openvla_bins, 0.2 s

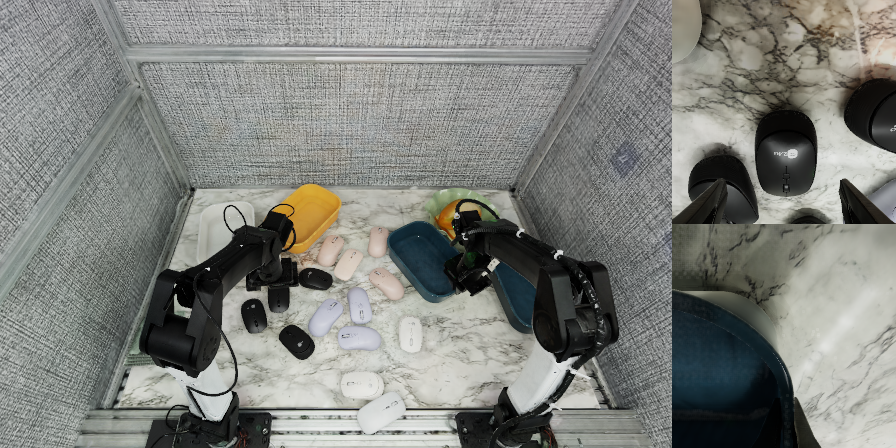R 323 174 923, -2 63 77, 51 67 -54, 6. L -160 160 918, -3 51 86, 99 -9 9, 79. Camera 881, 1 -63 -77

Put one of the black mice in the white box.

134 135 121 128 128 128 0 129 132 136 128 128 128 214
